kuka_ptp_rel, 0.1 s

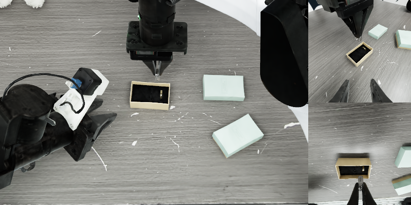R joints 45 130 114 -81 -5 47, 289 -4 81, -14 -3 -99, -4 -100 4, 7. L joints -46 53 7 19 0 0, 195 92 89, 59 -64 -49, -74 -67 0, 31. Camera -122 14 733, 46 -2 -89, 0 -100 2

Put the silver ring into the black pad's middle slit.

R: PTP_REL {A1 0.42, A2 -0.79, A3 -2.27, A4 1.63, A5 -0.19, A6 0.76}
R: GRIP(1.8)
L: GRIP(32.1)
